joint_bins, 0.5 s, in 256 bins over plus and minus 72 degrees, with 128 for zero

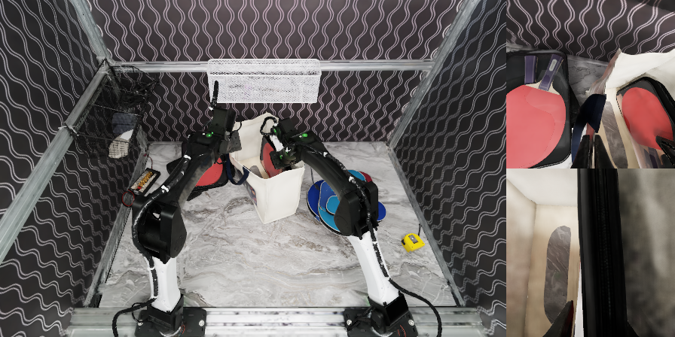R joints 29 139 138 -60 4 6, 519 -35 132, 46 17 -87, 37 -93 1, 34. L joints -20 111 107 -41 -11 -26, 511 152 243, 71 -6 -70, 10 -98 18, 6. Camera -137 62 892, 63 0 -77, 0 -100 0

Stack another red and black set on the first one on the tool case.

128 128 128 128 128 128 92 128 128 128 128 128 128 0
